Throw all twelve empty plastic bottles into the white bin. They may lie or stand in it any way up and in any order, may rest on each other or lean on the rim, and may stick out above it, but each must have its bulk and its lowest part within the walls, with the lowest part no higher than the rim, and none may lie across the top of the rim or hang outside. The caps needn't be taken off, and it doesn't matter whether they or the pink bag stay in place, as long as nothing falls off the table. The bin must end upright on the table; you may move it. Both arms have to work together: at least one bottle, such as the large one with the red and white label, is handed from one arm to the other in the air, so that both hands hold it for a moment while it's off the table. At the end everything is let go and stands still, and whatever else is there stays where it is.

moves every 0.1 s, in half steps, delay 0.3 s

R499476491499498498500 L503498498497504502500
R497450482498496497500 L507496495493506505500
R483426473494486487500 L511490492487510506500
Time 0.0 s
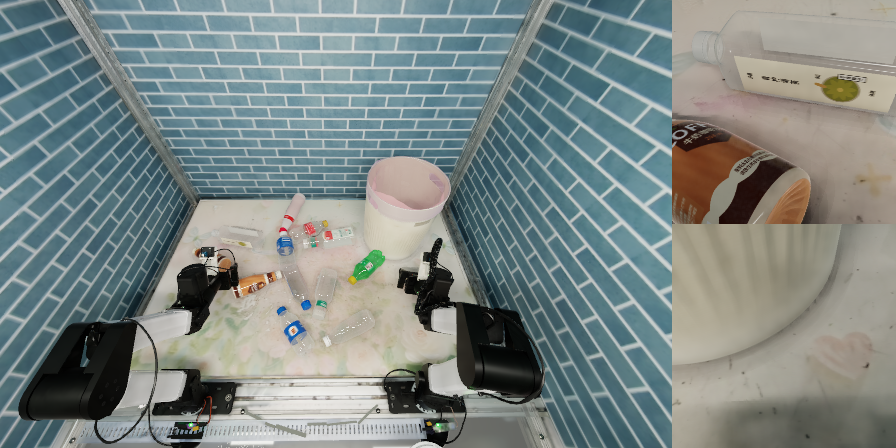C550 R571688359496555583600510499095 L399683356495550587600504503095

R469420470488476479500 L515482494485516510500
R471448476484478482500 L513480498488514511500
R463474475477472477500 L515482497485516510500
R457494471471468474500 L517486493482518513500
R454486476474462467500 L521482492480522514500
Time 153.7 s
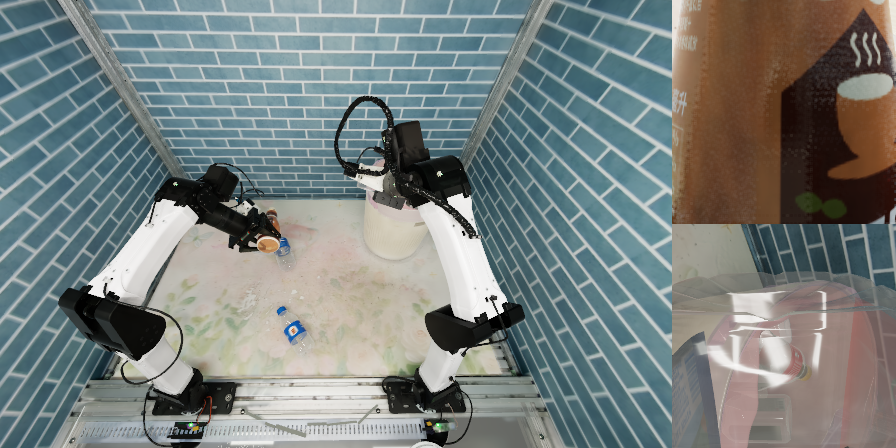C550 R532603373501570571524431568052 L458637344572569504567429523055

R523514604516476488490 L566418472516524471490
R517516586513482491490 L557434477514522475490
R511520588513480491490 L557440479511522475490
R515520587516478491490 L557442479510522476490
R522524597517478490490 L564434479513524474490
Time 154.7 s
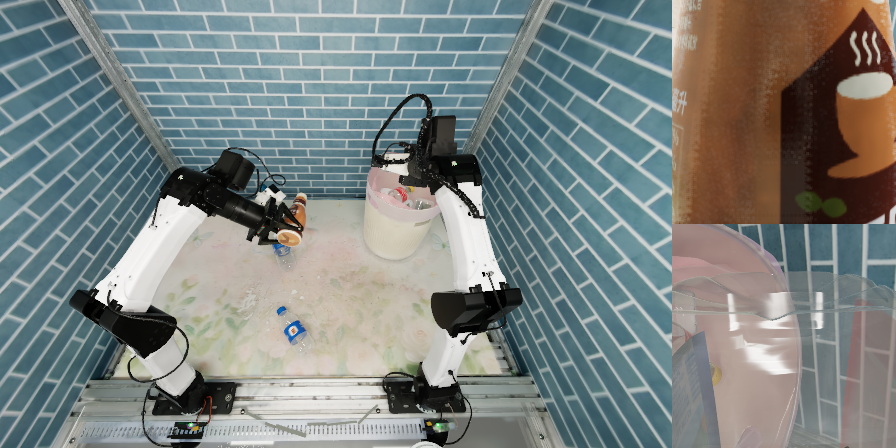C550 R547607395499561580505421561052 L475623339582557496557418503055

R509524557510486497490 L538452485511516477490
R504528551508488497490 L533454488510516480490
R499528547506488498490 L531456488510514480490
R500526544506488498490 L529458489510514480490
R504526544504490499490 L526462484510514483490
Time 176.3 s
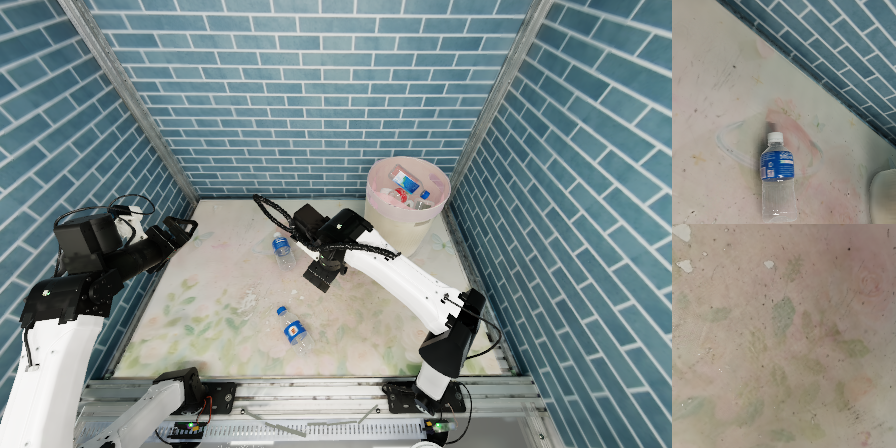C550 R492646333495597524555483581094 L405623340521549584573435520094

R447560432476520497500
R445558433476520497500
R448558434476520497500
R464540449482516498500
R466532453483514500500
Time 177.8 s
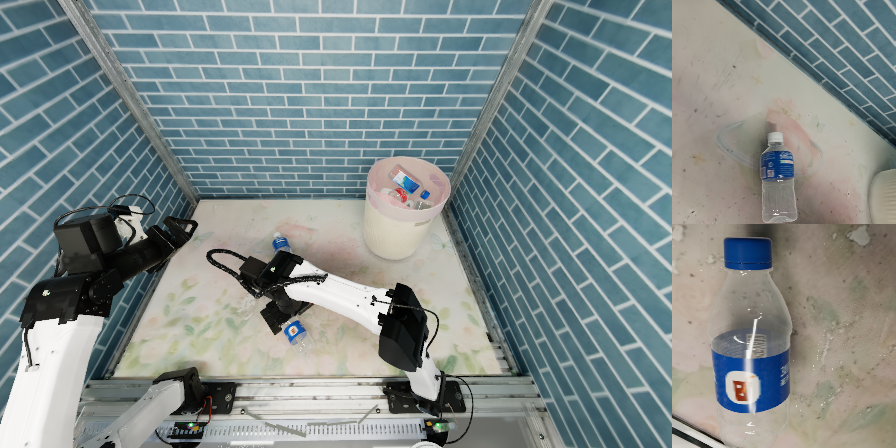C550 R469671312496600497575504566094 L405623340521549584573435520094

R493506476492500496500
R496502481495498496500
R497498485
R498498487
R497498485496496498500
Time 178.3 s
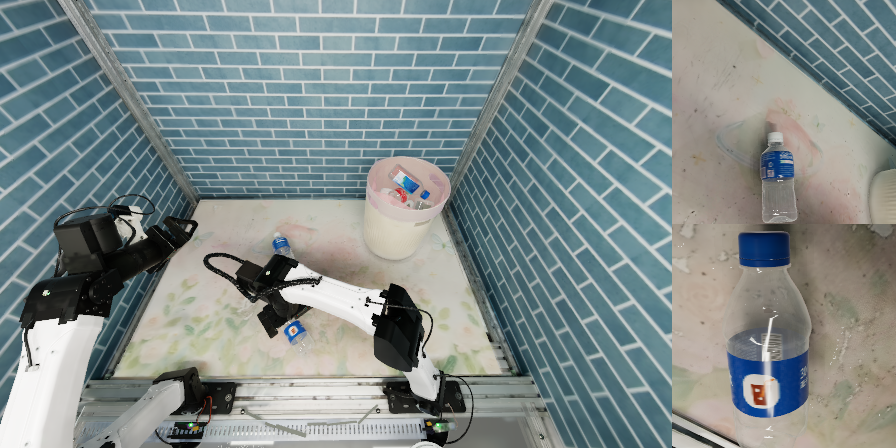C550 R468673310497600495577506564094 L405623340521549584573435520094

R500498486496496498500
R501498487497496495500
R503500490497498495500
R505500494
R508502494
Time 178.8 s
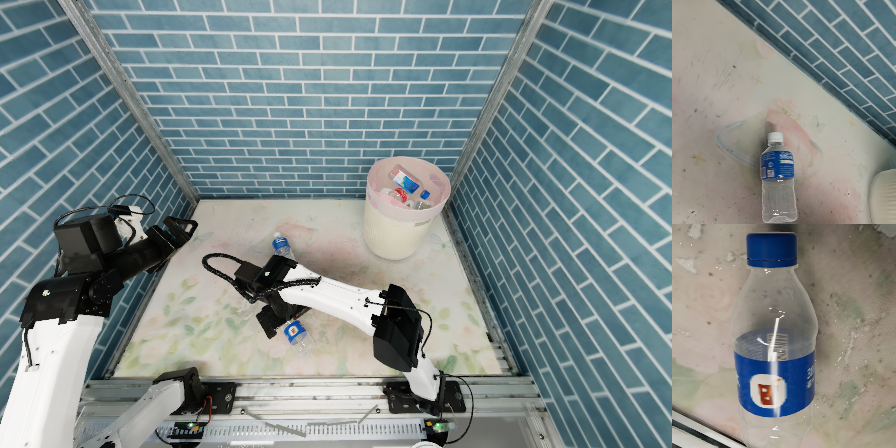C550 R467672309496600495576506564094 L405623340521549584573435520094

R506500498
R504500499
hold
hold
hold
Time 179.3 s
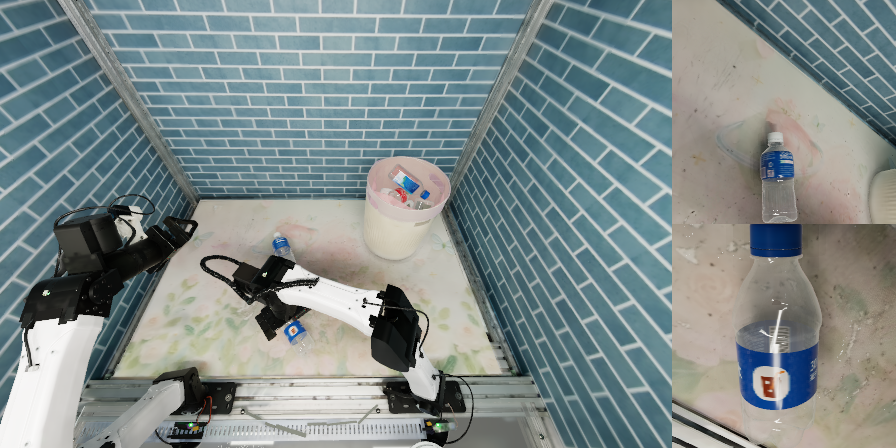C550 R467672308498600494576505564094 L405623340521549584573435520094

R496522501500500500491
R492542499500502500491
R490570500500502500495
R486586500501504502500
R481584501
R478576503503504505500
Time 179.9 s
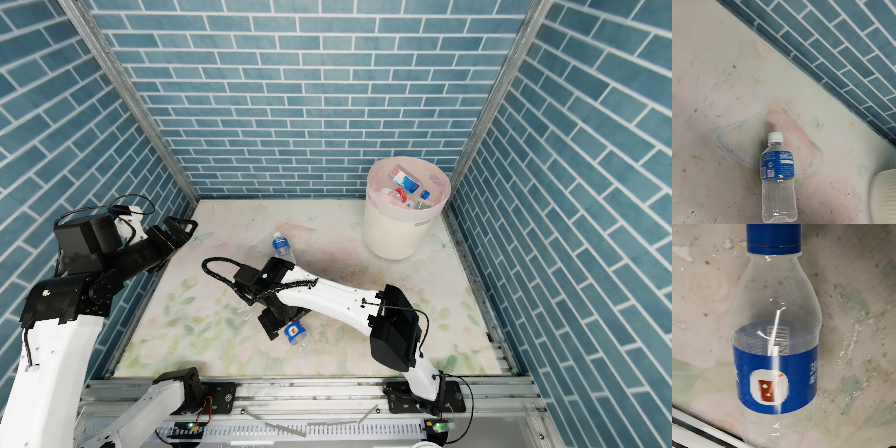C550 R468675308499600493576505564086 L405623340521549584573435520094

R479562505503502508500
R482552506503502508500
R486546505502502506500
R488538504503502505500
R491534504
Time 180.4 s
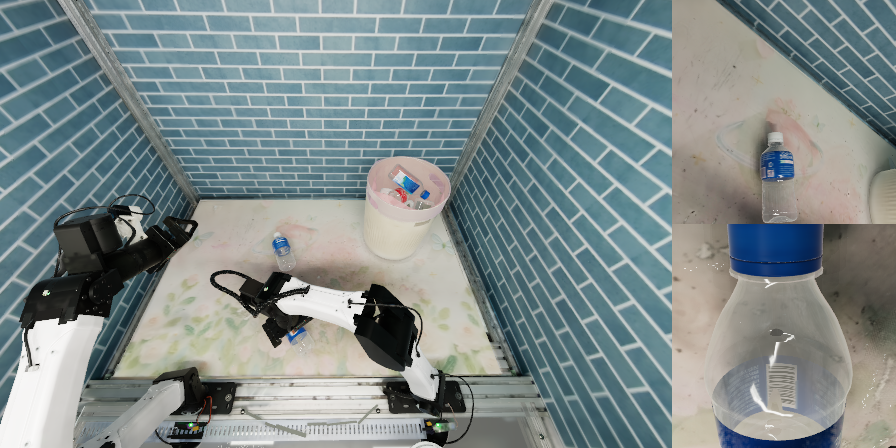C550 R467690307500600493577504564086 L405623340521549584573435520094

R494530502
R494530502
R496530501
R497532500
R497526500
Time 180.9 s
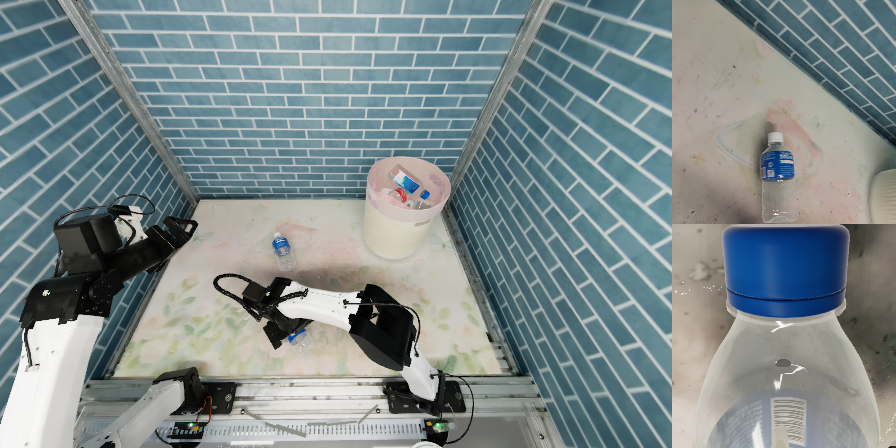C550 R466695307498600494577505564086 L405623340521549584573435520094

R497520500
R497514500
R499512498
R499512498
R499508498
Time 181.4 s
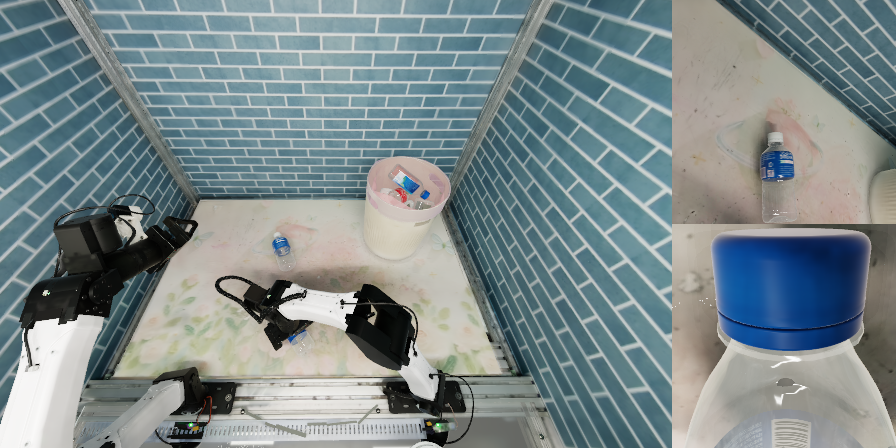C550 R466697308498600494577506564086 L405623340521549584573435520094

R499506498
hold
hold
hold
R500498500500500500460
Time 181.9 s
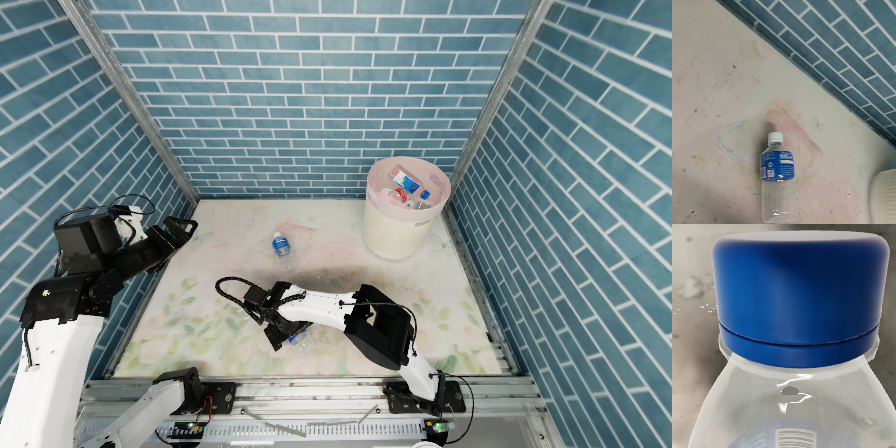C550 R466699307498600494577506563086 L405623340521549584573435520094

R500498500500500500460
R501498502500500500468
R501498502500500500481
R501498502500500500481
R500498500500500500481
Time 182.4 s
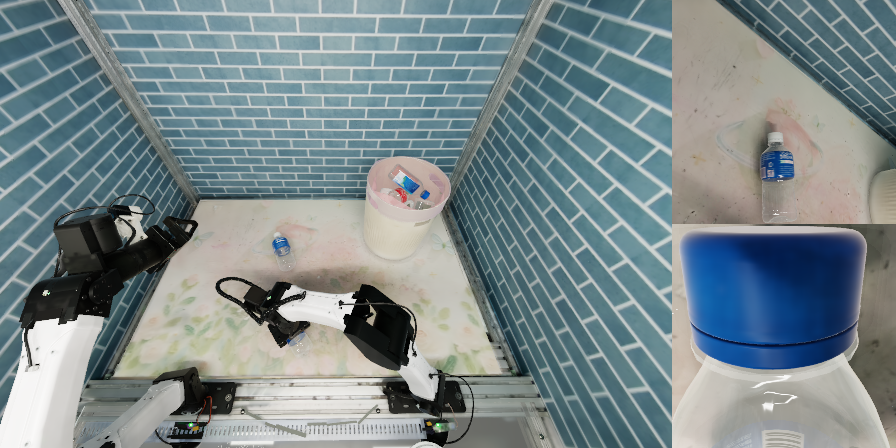C550 R466699307498600494577506563055 L405623340521549584573435520094

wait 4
R497474502
R492448503502498499490
R501406519510490500490
R513376535517484500490
R543364553525476497490
R562352569532472497490
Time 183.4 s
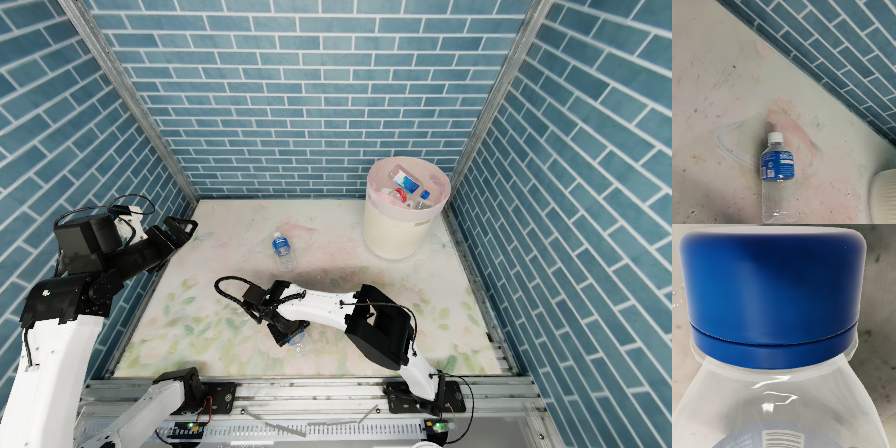C550 R465696307498600494577505563055 L405623340521549584573435520094

R578354585535470494490
R587362595539468492490
R594374595538466488490
R599378591538464485490
R600378589540462484490
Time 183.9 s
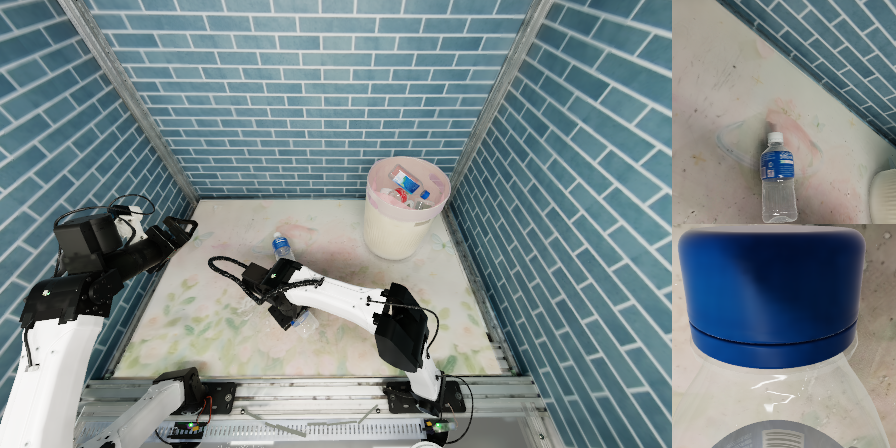C550 R471674316498600506568497573055 L405623340521549584573435520094

R601376587540462481490
R603374586539464479490
R604374583538464478490
R606374579537466476490
R609374574536466474490
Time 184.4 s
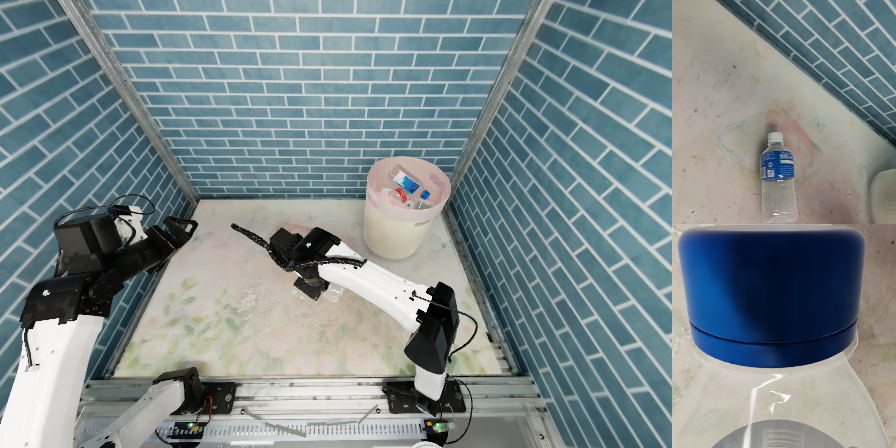C550 R489653333504596527550475583055 L405623340521549584573435520094

R607370571536466474490
R605368568534466476490
R602368567533468474490
R600370569533468474490
R600376571532468472490
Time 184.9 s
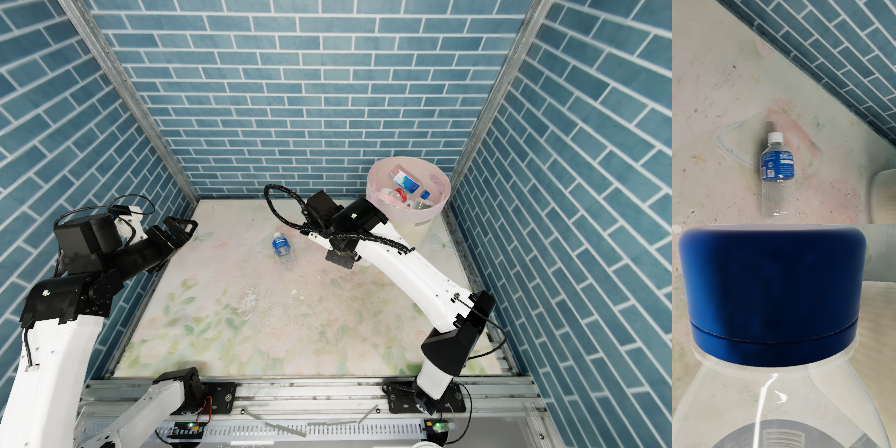C550 R508634347510589544530455584055 L405623340521549584573435520094

R598382575534466471490
R581402575530470474490
R562424576527472476490
R544438579524472478490
R526454565520478486490
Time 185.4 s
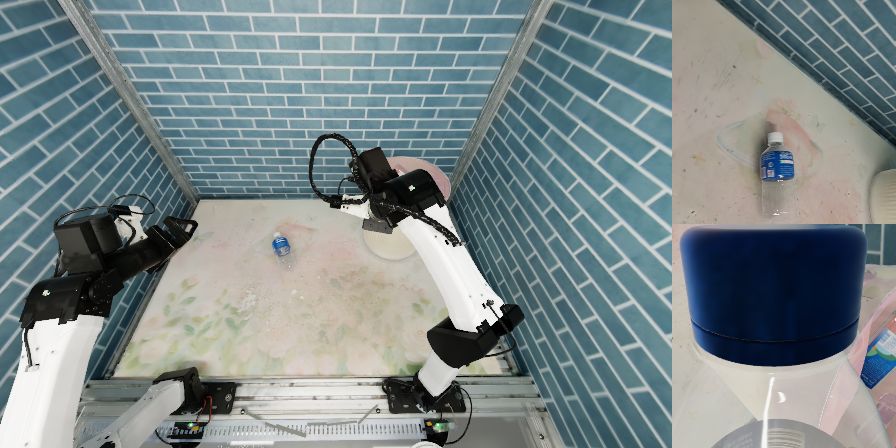C550 R529614360515579560510439578055 L405623340521549584573435520094

R529456568521480488490
R534456572524482488490
R543450585528482487490
R534454572525486490490
R531458574526486491490
